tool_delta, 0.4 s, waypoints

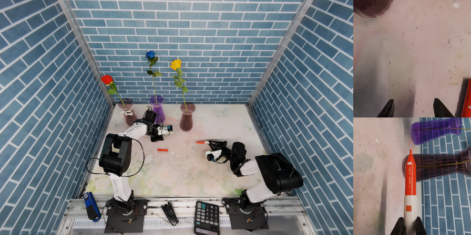R 224 797 457, -65 26 71, -1 -94 33, 14. L -86 823 522, 43 86 26, 16 21 -96, 45. Camera 888, 1 77 64, 100 -1 0

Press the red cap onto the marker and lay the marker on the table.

R498498500500498499486 L479568467463497512494
